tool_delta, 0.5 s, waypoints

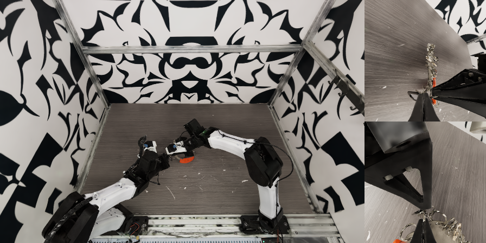R -37 791 427, -73 68 -9, -35 -26 90, 2. L -72 793 411, 42 52 74, 77 -64 1, 2. Camera 899, 0 78 63, 100 -1 0

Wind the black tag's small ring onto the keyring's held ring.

R509515496494502528499 L511502503513553492498
